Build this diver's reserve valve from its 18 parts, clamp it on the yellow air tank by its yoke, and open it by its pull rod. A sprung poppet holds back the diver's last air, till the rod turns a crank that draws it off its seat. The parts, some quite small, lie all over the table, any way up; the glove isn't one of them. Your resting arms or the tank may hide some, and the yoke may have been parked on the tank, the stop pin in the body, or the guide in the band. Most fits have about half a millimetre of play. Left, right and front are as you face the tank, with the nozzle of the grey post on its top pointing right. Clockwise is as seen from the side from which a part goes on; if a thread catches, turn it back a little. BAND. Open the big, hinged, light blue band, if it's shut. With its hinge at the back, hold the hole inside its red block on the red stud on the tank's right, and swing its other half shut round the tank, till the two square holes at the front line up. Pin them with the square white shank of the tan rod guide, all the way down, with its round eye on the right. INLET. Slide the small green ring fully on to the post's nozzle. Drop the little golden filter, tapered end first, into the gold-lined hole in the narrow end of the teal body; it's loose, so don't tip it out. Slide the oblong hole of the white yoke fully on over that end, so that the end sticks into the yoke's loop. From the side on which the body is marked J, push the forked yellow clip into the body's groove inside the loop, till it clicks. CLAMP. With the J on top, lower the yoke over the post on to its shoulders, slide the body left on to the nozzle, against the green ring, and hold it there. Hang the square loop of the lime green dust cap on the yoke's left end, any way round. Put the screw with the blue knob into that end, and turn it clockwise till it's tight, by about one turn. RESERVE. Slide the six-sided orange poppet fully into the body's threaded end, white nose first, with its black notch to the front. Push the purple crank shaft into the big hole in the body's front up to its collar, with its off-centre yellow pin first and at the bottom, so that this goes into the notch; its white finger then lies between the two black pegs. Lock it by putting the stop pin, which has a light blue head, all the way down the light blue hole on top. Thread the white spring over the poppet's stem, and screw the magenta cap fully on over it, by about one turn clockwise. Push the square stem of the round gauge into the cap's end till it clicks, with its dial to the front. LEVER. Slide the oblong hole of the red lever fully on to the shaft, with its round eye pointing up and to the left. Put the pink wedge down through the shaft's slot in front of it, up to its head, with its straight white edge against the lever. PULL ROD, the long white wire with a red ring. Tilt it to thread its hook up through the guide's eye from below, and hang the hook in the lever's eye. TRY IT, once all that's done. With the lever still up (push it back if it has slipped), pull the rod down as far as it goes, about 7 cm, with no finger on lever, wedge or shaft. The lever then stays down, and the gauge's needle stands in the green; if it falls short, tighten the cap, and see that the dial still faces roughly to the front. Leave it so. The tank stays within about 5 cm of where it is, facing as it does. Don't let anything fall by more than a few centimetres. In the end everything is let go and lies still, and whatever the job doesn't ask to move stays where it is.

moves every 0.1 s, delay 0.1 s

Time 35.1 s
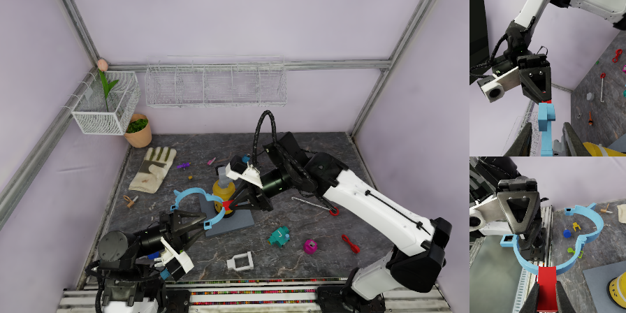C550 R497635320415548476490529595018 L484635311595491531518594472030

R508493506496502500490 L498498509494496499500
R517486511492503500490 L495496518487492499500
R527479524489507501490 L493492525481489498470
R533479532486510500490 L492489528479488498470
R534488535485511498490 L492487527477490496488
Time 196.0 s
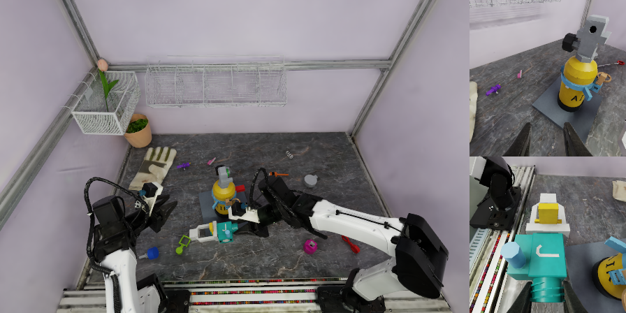C550 R500675323419558489486501599033 L451668343559533573578497438031

R517387519510480512490 L495486504506499502500
R519413539505483509490 L496487503506499502500
R520443553499486505490 L498490502505500501500
R524473554495490504490 L500494501503501501500
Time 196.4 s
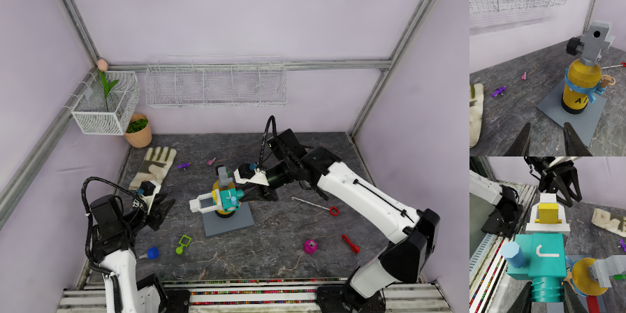C550 R504647337419557484477495597033 L449666344557532576580501440031

R525482549494493506490 L501498500
R522481537498494510490
R516473534504496514490 L502500499
R515478537510500514490
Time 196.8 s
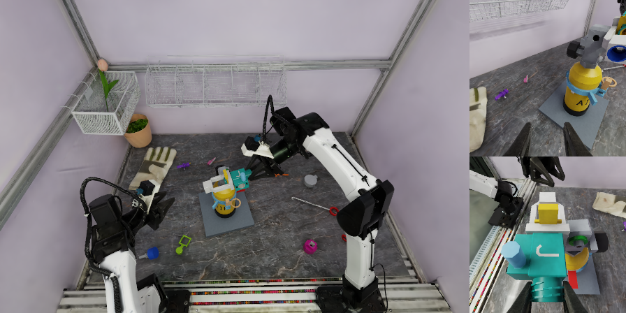C550 R511650353424559471474513596033 L449664344557530576580502440031

R515484541514503514490
R510484539517504513490
R506483538518504512490
R503483537519504512490
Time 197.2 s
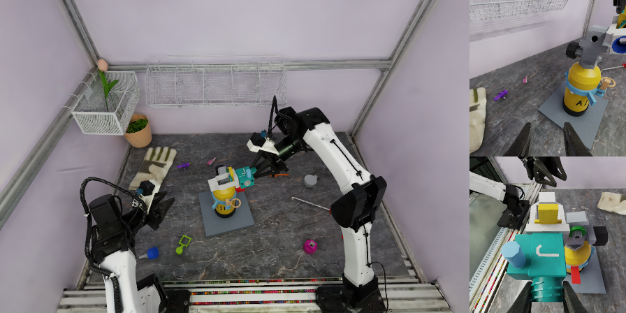C550 R514650355423555467472518594033 L449664344557530576579502439031

R502483536518505512490
R502483536517505511490
R502483536517505511490
R502483536517505511490
R502483536517505511490
R501486518509503506490
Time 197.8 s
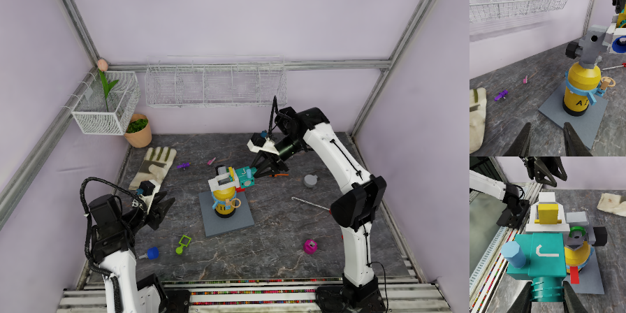C550 R514650355423555467471517594033 L449664344557530576579503439031

R500490499500500500490
R500485499501503501490
R501485500501503502490
R502484501502503503490
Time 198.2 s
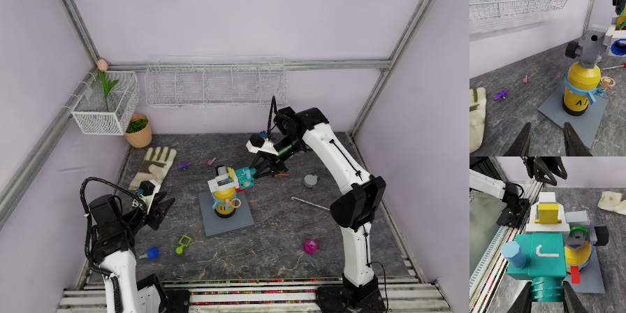C550 R514650355424556466472518594033 L449664344557530576579502439031

R502484501503502504490
R502484502503502504490
R502484502503502504490
R502484502503502504490
R502484502503502504490
R502484502503502504490
R502479506513504510490
R501474511522506517490
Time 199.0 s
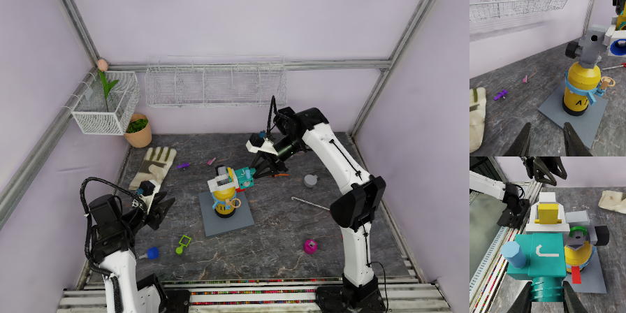C550 R514650354424556466472519594033 L449664344557530576579502439031

R506471505525507518490
R510466501526506518490
R509459504521504515490
R506449508517501514490
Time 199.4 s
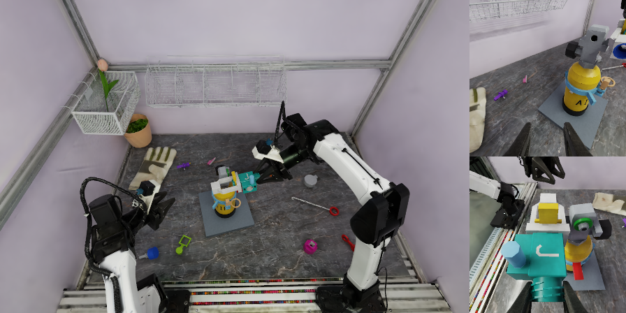C550 R517652351420555475478512597033 L449664344557530576579502439031

R501447517516499513490
R498451522514498513490
R495466526512498512490
R494476527510497511490
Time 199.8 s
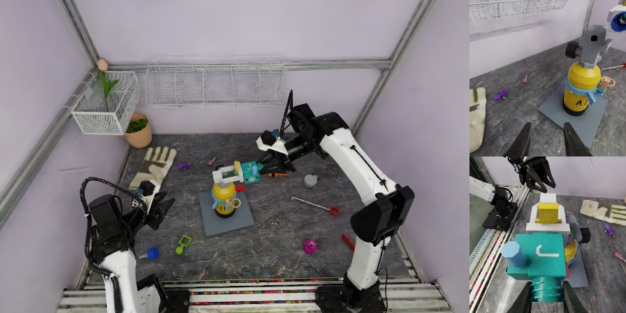C550 R518645356418554481480504598033 L449664344557530576579502439031

R494480525509497511490
R494479523511497512490
R497477514510498511490
R498476509510498511490
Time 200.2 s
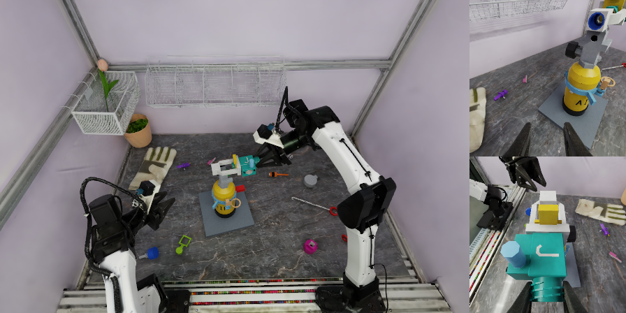C550 R517647363418553480479505598033 L449664344557530576579502439031

R498476507510498510490
R498476507511498510490
R499476507511498510490
R499476506511499510490
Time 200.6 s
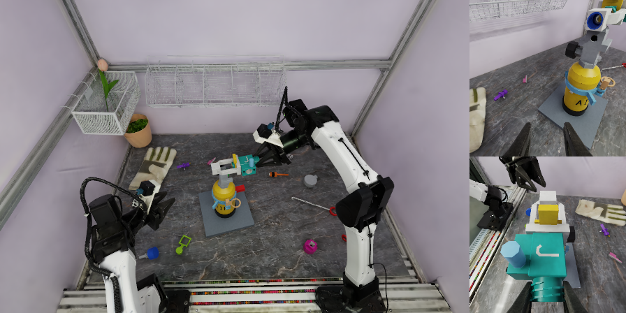C550 R517647364418553479479505598033 L449664344557530576579502439031

R498476506510499510490
R497478503508498509490
R497480499506498508490
R497483497504498506490
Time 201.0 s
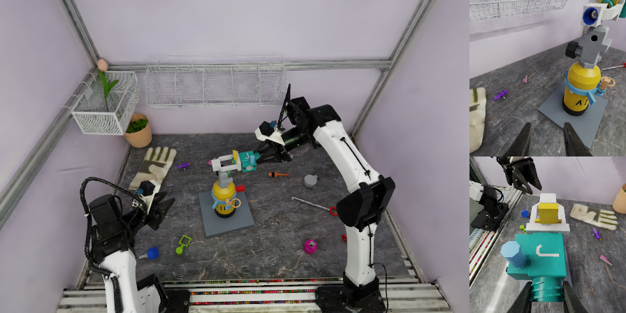C550 R517644366416551483479498598033 L449664344557530576579502439031

R499490497502499503490
R500492496
R501494497
R501495497
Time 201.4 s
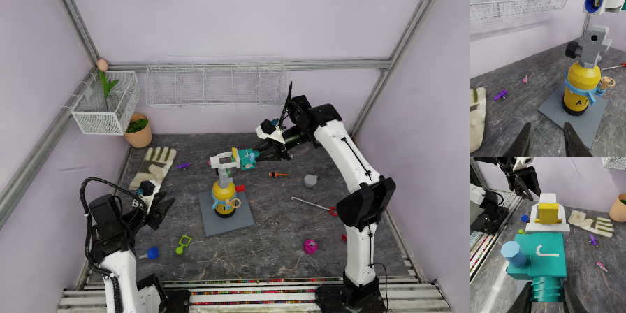C550 R516642366414548482478495597033 L449664344557530576579502439031

R501496497
R501498498
R500501499
R500502500
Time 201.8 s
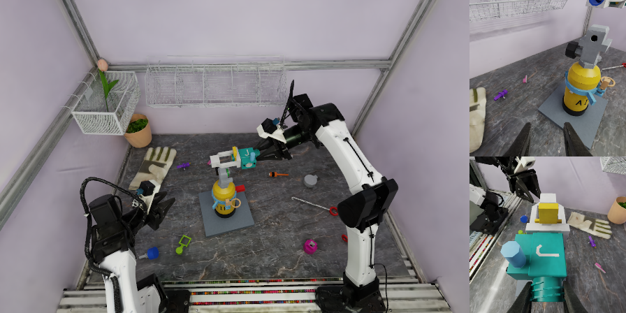C550 R516640366414547483478494597033 L449664344557530576579502439031

R500503500
R501503500
R500503500
R500503500
R500503500
R501503501
R500503501
R499505499
R498507498499499499490
R498508499
R498508499
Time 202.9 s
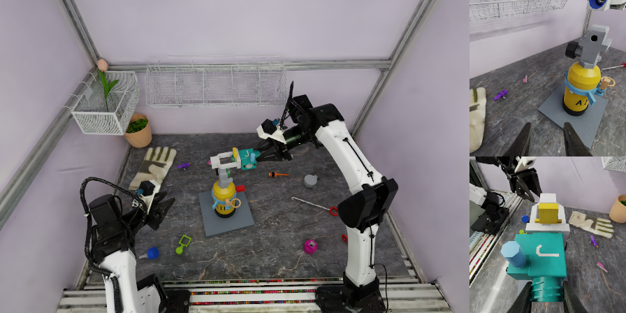C550 R516641365414548482478495597033 L449664344557530576579502439031

R498511499499499499490
R498509499
R498506500
R498509500501499499490
